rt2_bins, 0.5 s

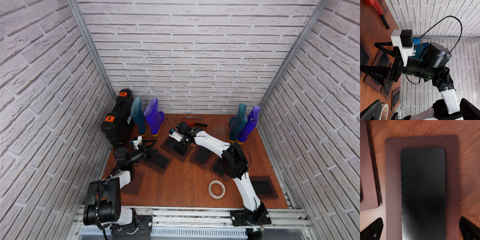R 425 41 67, 26 32 -91, 79 -62 0, 93. L 345 184 207, 51 -86 -1, 2 0 100, 93. Camera -78 74 936, 64 -4 -77, -6 -100 1

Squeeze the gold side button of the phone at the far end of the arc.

0 116 146 127 133 126 133 0 127 138 144 128 130 128 0
